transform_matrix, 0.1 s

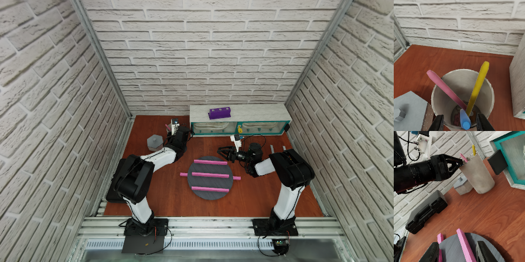R 351 -64 125, 32 95 -5, 75 -29 -59, 36. L 462 200 153, 87 31 -38, 29 -95 -11, 34. Camera -117 65 879, 63 0 -78, 0 -100 0
right matrix: 0.577 0.752 0.320 0.351 -0.152 -0.286 0.946 -0.064 0.803 -0.594 -0.051 0.125; gripper: 0.036
left matrix: 0.397 0.292 0.870 0.462 0.018 -0.950 0.311 0.200 0.918 -0.108 -0.382 0.153; gripper: 0.034

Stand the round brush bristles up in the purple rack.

right matrix: 0.576 0.752 0.320 0.351 -0.152 -0.286 0.946 -0.064 0.803 -0.594 -0.050 0.124
left matrix: 0.388 0.275 0.879 0.465 0.026 -0.957 0.288 0.197 0.921 -0.089 -0.379 0.154
